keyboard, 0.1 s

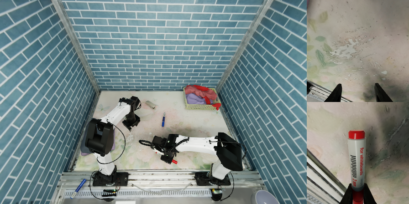R 104 846 239, 1 100 -1, 45 0 89, 16. L -127 786 421, 4 100 -7, 68 3 73, 52. Camera 895, 1 77 64, 100 -2 0

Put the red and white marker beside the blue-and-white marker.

R> d9 w24 e5 x16 L> a23 r4 s16 k1 q6
